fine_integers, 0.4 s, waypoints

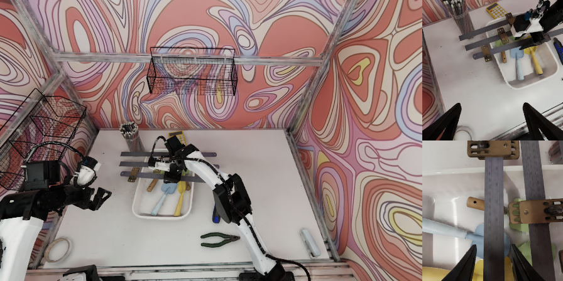R 406 89 81, 5 50 -86, 100 -9 1, 51. L 258 287 256, 56 -24 -80, -39 -92 0, 93. Camera -77 -74 910, 64 -4 -76, -3 -100 3
40643,8902,8079,-20158,-18492,-5591,5119,25788,28729,25573,28047,-5599,9443,9260

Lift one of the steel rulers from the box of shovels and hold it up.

40700,9030,7898,-20307,-18480,-5648,5038,25769,28726,25561,28049,-5606,9430,9260
